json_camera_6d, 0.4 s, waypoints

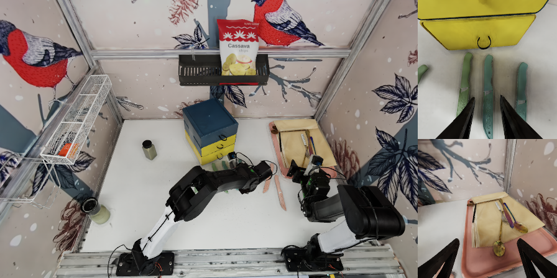R 419 114 916, 18 -60 78, 97 22 -6, 96. L 106 166 953, -24 -1 97, 93 -28 23, 39. Camera 883, 1 -64 -77
{"right": {"position": [0.419, 0.114, 0.916], "rotation": [0.130, -0.774, -0.620, 0.974, 0.216, -0.065], "gripper": 0.096}, "left": {"position": [0.106, 0.166, 0.953], "rotation": [-0.266, -0.961, -0.079, 0.932, -0.277, 0.232], "gripper": 0.039}}

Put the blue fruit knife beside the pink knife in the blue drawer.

{"right": {"position": [0.407, 0.106, 0.913], "rotation": [0.094, -0.827, -0.554, 0.990, 0.137, -0.036], "gripper": 0.096}, "left": {"position": [0.102, 0.165, 0.965], "rotation": [-0.259, -0.963, -0.077, 0.932, -0.270, 0.242], "gripper": 0.039}}
